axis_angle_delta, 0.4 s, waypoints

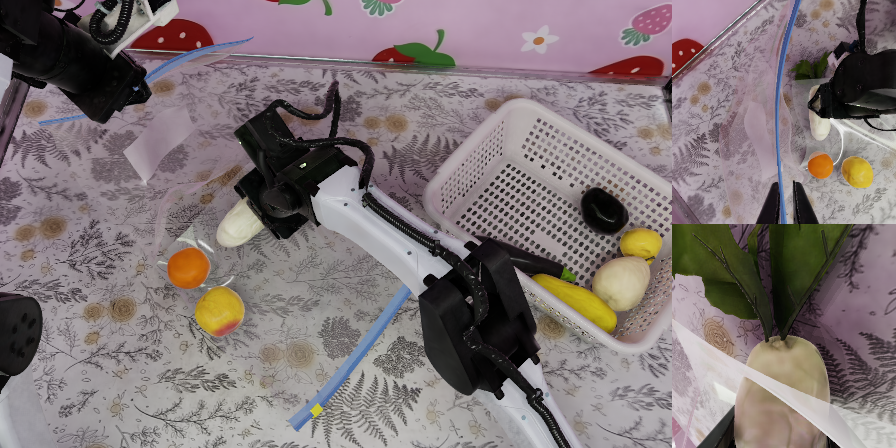R 442 119 37, 32 37 -87, -58 -65 -50, 51. L 420 229 312, 40 -29 -87, -66 -75 -5, 8. Camera -17 4 839, 48 0 -88, 5 -100 2

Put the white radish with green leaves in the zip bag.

right position: 0.0 0.0 0.0; rotation: 0.86 -0.12 0.50 0.1; gripper: 6.2
left position: 0.0 0.0 0.0; gripper: 0.0
